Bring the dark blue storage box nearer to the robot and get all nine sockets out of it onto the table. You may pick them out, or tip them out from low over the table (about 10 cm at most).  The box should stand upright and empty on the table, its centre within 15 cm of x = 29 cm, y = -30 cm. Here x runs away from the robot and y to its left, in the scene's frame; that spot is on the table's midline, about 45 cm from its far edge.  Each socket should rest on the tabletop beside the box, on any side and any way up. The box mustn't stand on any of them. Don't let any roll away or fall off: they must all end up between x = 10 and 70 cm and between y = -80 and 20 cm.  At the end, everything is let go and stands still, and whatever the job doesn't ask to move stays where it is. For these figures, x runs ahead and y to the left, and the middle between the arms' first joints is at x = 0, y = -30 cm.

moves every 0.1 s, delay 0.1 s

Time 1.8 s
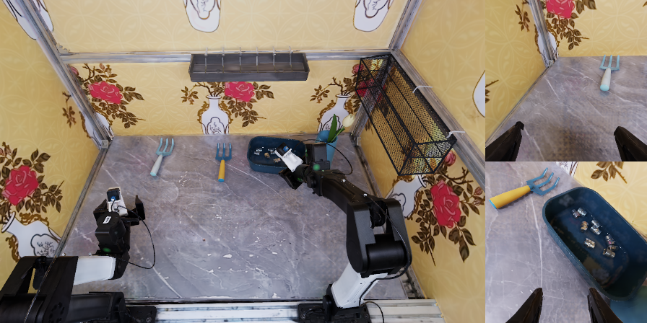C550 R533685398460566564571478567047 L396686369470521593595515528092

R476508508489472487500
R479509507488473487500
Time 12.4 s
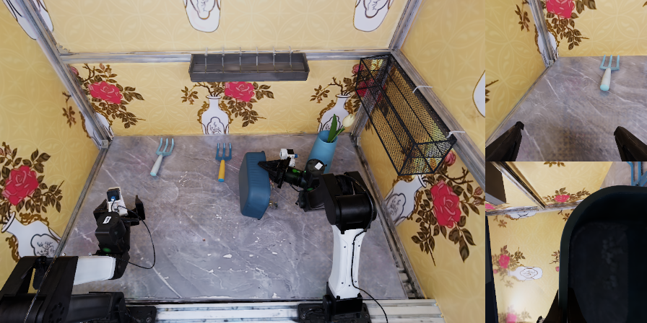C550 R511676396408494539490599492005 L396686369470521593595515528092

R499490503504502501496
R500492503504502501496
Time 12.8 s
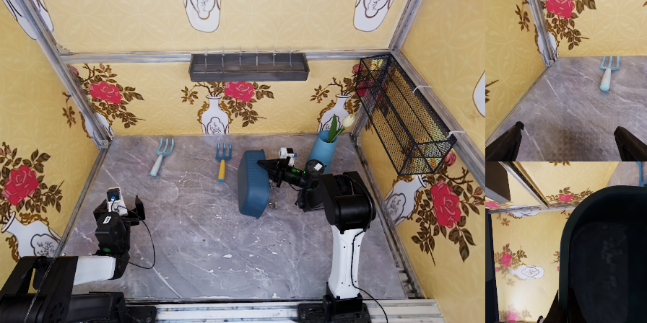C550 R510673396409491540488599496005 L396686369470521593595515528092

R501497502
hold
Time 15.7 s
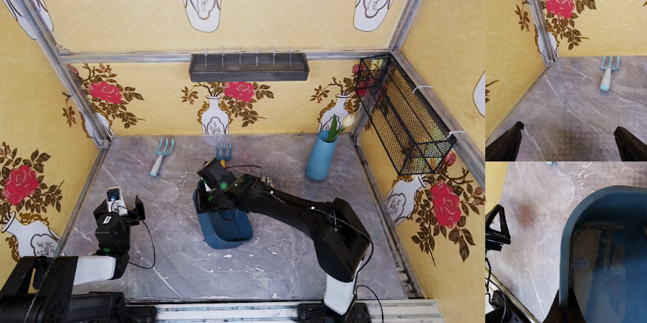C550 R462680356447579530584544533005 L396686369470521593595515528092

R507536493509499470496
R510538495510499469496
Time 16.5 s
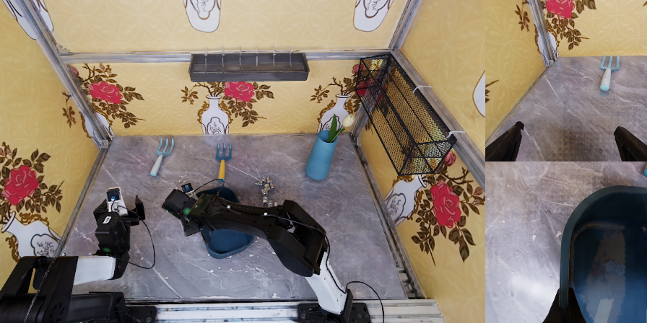C550 R459699353484588545592497538005 L396686369470521593595515528092

R515517499504499483496
R515516498503499484496
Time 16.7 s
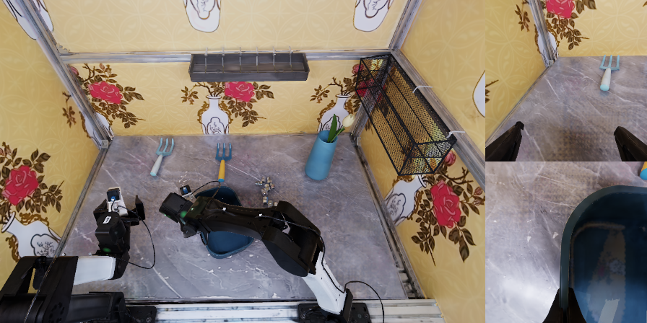C550 R458701354488588547592492538005 L396686369470521593595515528092

R516514498502499485496
R515513499501499488496
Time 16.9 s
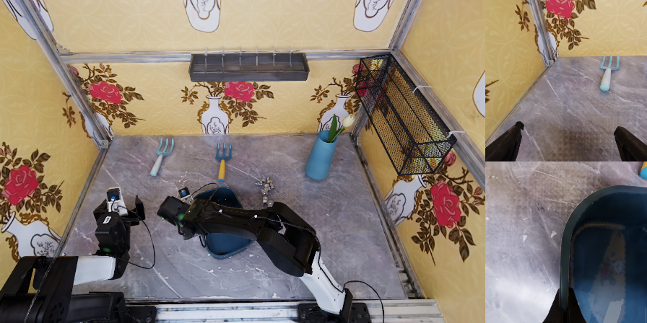C550 R459702354490587548592489538005 L396686369470521593595515528092

R515513498501499489496
R515513498500499490496
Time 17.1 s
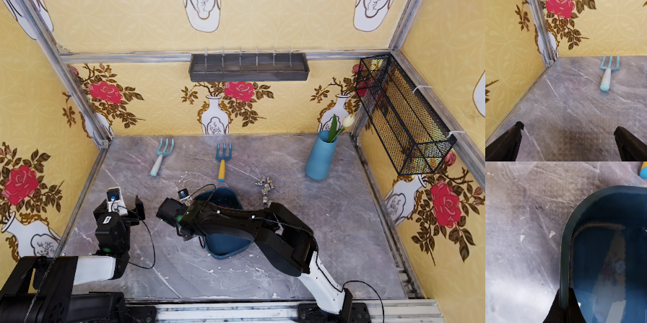C550 R459703354492587549592487538005 L396686369470521593595515528092

R515512497500499491496
R514512497499499491496
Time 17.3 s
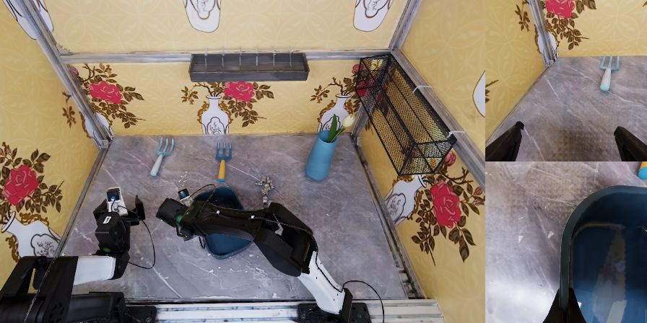C550 R459704354493587549592486538005 L396686369470521593595515528092

R514512496499499491496
R514512496499499491496
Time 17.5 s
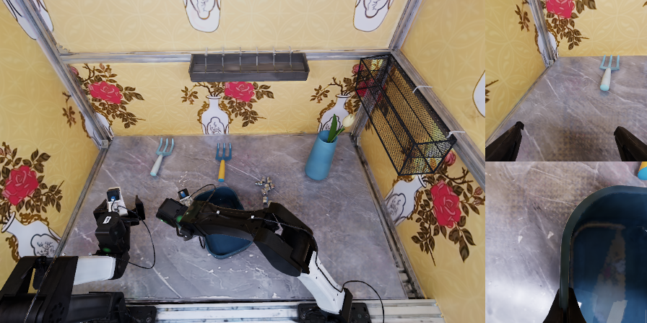C550 R459704354493587549591486538005 L396686369470521593595515528092

R514512496499499491496
R514512496499499492496
R514511496498499492496
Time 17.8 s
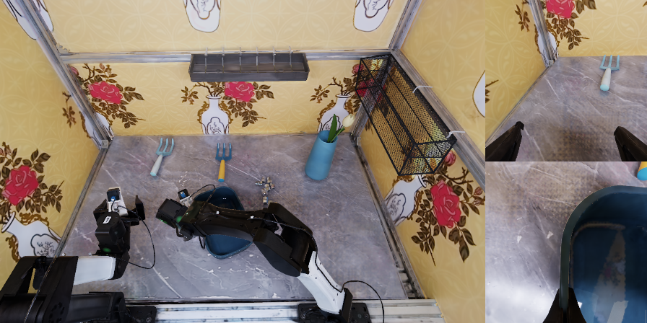C550 R459704354494586550591485538005 L396686369470521593595515528092

R512509496498499493496
R509506497498500495496
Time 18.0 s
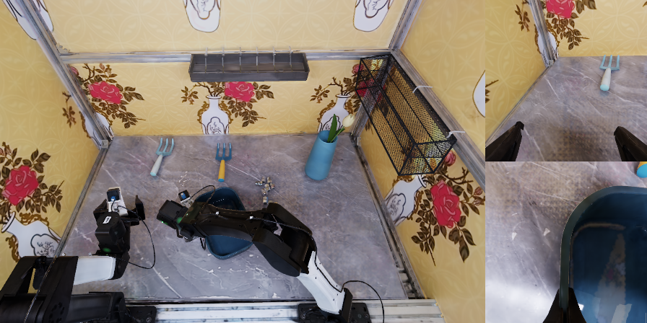C550 R461705354496587549590482539005 L396686369470521593595515528092

R506503498
R503501499
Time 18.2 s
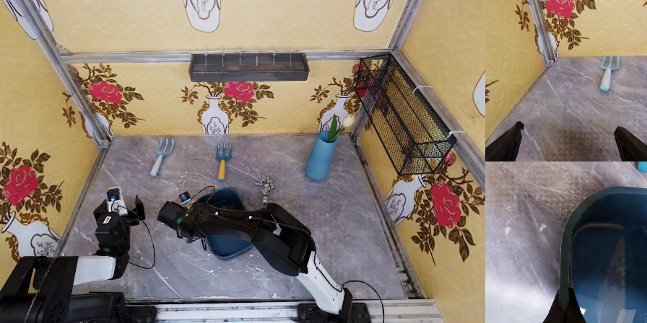C550 R462706353498587548590480539005 L396686369470521593595515528092

hold
hold
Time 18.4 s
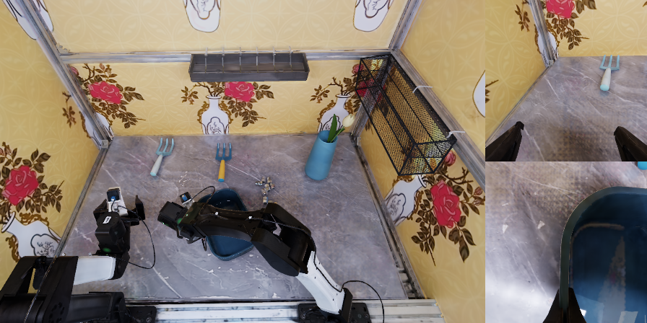C550 R462707353499588548590480539005 L396686369470521593595515528092

hold
hold
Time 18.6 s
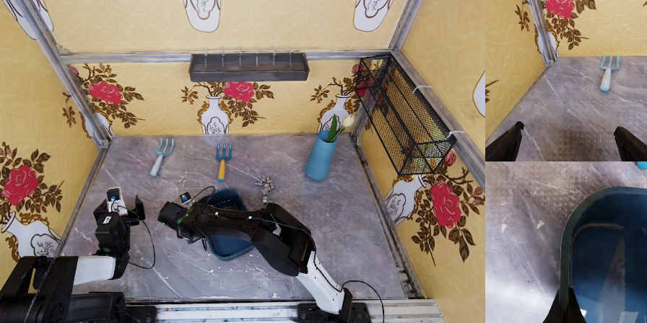C550 R463707353499588548590479539005 L396686369470521593595515528092

R500499501500500501526
R500499501500500501527
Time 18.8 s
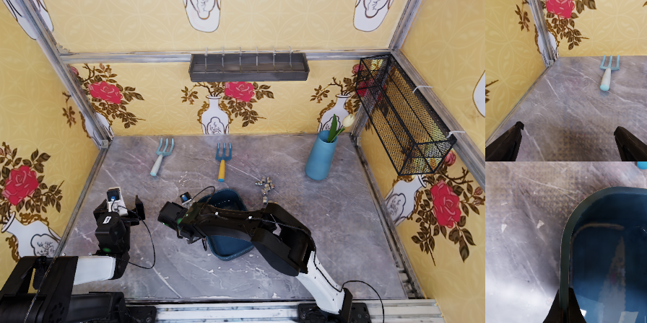C550 R463707353499588548590479539008 L396686369470521593595515528092

R499499500500500501519
hold
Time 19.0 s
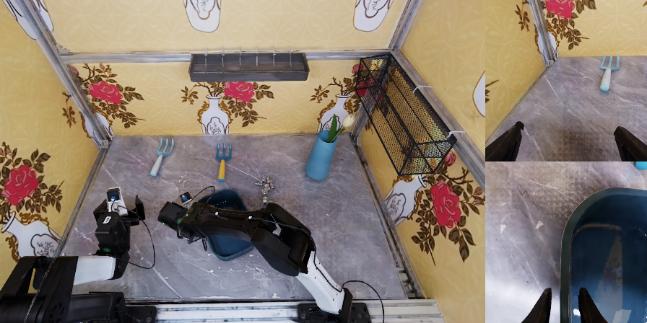C550 R463707353500587549590479539030 L396686369470521593595515528092

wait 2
R498489498500500501506
R496479496500500501506
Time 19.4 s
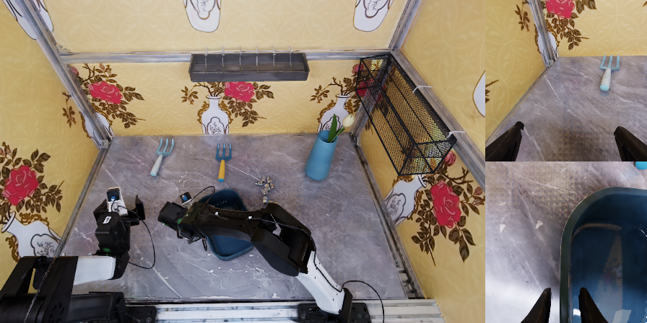C550 R463707353500587549590479539031 L396686369470521593595515528092

R495460490500500501510
R492443485501500502507
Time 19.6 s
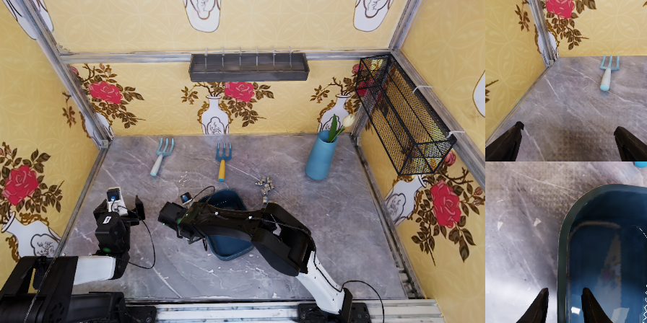C550 R463705352501588548589477539038 L396686369470521593595515528092

R493435479501500503508
R499434475501501503505
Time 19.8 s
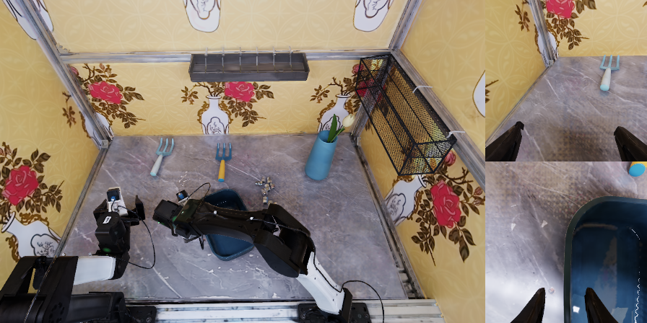C550 R461699351500588548589478540042 L396686369470521593595515528092

R504444479
R507456484
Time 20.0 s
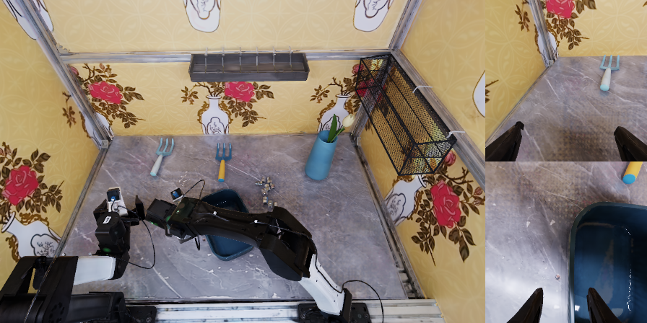C550 R460691347499588548589479541046 L396686369470521593595515528092

R507471491
R506480494
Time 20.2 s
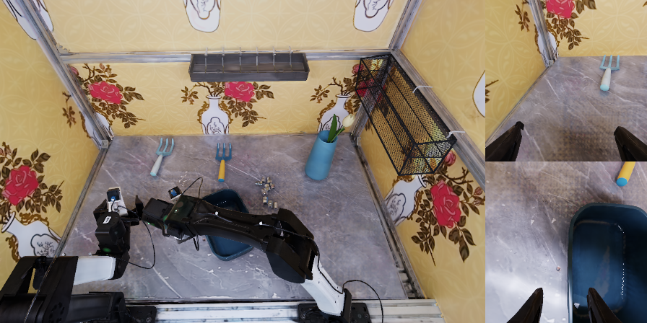C550 R460687345499588548589478541046 L396686369470521593595515528092

R503482497
R500482498501501503500
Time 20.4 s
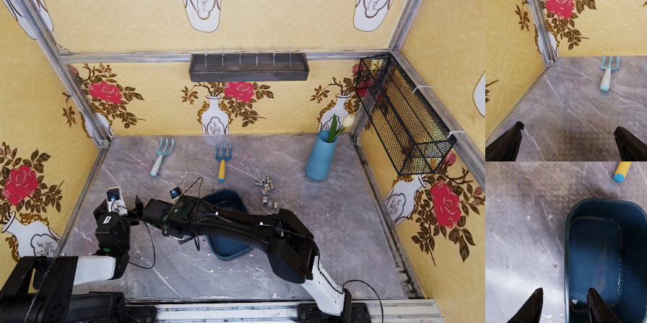C550 R462687344502588547589477540046 L396686369470521593595515528092

R498481498502501504500
R497481499502501505500
